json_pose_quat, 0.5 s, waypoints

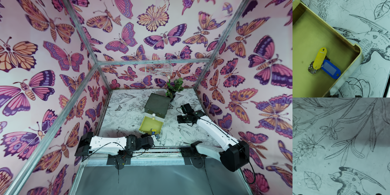R 233 -238 121, 32 1 -95, 5 -100 1, 70. L 85 41 106, 41 -53 -74, -90 -34 -26, 15. Camera -113 69 877, 63 1 -77, -1 -100 -3
{"right": {"position": [0.233, -0.238, 0.121], "rotation": [0.001, -0.986, -0.025, -0.164], "gripper": 0.070}, "left": {"position": [0.085, 0.041, 0.106], "rotation": [0.093, 0.741, -0.566, 0.348], "gripper": 0.015}}

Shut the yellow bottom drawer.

{"right": {"position": [0.234, -0.238, 0.121], "rotation": [0.002, -0.986, -0.027, -0.164]}, "left": {"position": [0.083, 0.048, 0.066], "rotation": [0.184, 0.783, -0.283, 0.522], "gripper": 0.000}}
